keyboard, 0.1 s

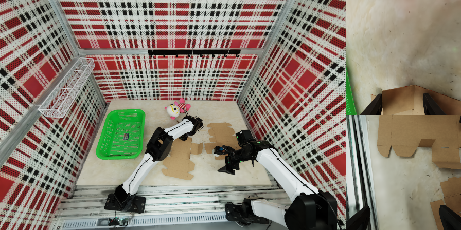R 265 725 306, -56 82 9, 16 1 99, 86. L 31 825 545, -49 79 37, 81 57 -14, 51. Camera 855, 1 75 66, 100 -2 0

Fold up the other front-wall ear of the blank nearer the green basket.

L> d4 r3 w2 k1 e1 l7 z21
